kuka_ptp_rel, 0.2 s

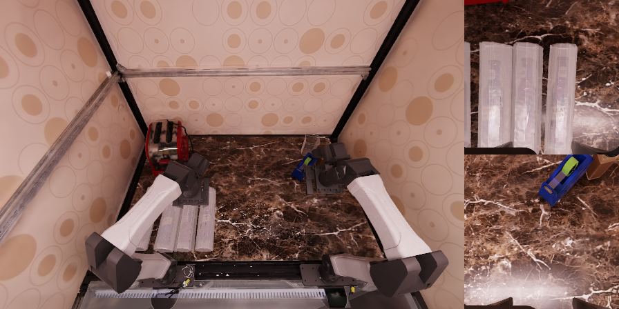R joints 10 73 77 -71 4 9, 238 -268 204, 41 -1 -91, -1 -100 0, 74. L joints -29 77 75 -75 -11 -29, 202 207 176, 29 6 -96, 4 -100 -5, 74. Camera -125 62 876, 64 -1 -77, -1 -100 0

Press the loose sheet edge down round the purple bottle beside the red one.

R: GRIP(73.9)
L: PTP_REL {A1 -0.20, A2 0.29, A3 -0.06, A4 0.23, A5 0.11, A6 -0.09}
L: GRIP(73.6)
